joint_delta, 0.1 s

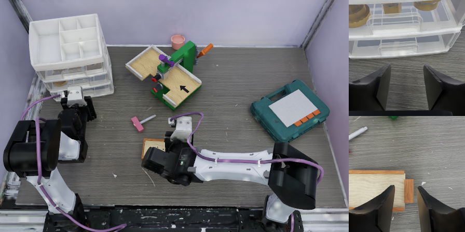R joints 71 96 61 -33 58 63, 227 -20 116, 86 -7 -50, -7 -100 2, 32. L joints 2 103 23 71 -4 1, 414 328 81, 98 10 -16, 10 -99 -2, 47. Camera -153 4 980, 49 -1 -87, -1 -100 0

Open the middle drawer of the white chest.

R500500500500500500499 L506522542515467490499
